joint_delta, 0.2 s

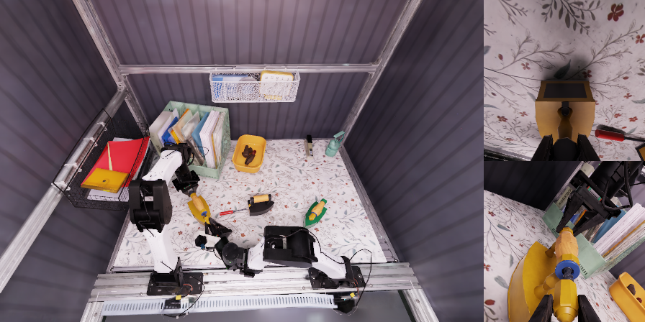R joints 82 135 60 77 50 -42, 200 181 96, 85 53 1, 40 -65 64, 19. L joints -2 112 93 -79 5 -35, 340 271 103, -15 -9 -99, 54 -84 -1, 21. Camera -118 57 883, 63 -2 -78, -4 -100 0

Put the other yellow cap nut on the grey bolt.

R497505510504505499493 L499501500500501500489
